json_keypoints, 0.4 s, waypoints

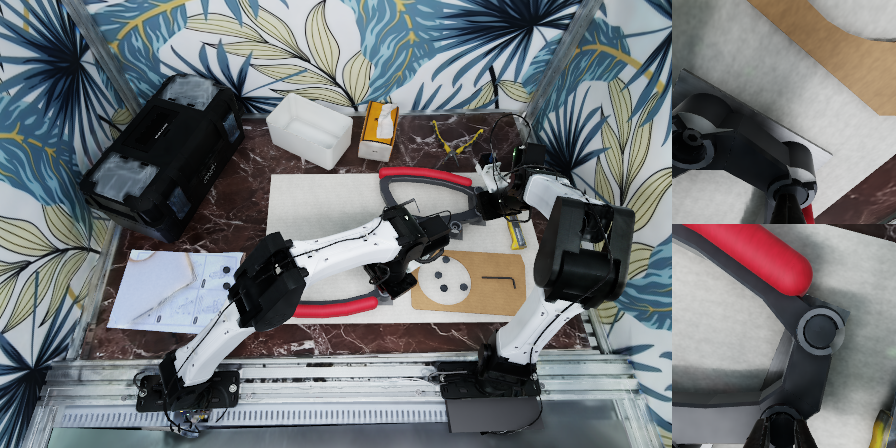R 391 -371 52, 39 11 -92, 25 -97 -1, 17. L 194 -109 51, -3 3 -100, -85 -53 1, 0. Camera -114 6 887, 49 -1 -87, -4 -100 -1
{"right": {"points": [344.5, -384.4, 162.2, 386.2, -353.6, 52.5, 395.2, -389.0, 52.0]}, "left": {"points": [197.5, -112.4, 171.1, 185.8, -114.1, 51.3, 202.9, -103.6, 51.1]}}

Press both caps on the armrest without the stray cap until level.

{"right": {"points": [345.7, -382.9, 163.3, 388.9, -360.5, 53.0, 394.2, -381.7, 53.0]}, "left": {"points": [196.9, -112.6, 179.7, 186.3, -117.1, 59.8, 203.4, -106.6, 59.6]}}
